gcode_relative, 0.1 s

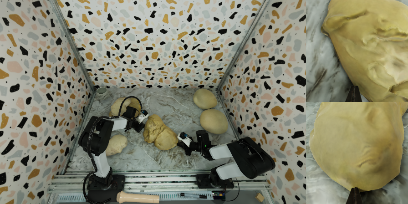R 214 -128 18, 34 74 -57, 87 -48 -9, 0. L 350 111 24, 29 -53 -80, -72 -67 18, 0. Camera -127 62 878, 64 -2 -77, -1 -100 2

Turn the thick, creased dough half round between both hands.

T1 G91 G1 X8.2 Y-3.2 Z0.1 A1.8 B-0.9 C0.6 S0.0
T2 G91 G1 X-3.0 Y1.9 Z3.2 A-0.1 B-2.2 C1.6 S0.1
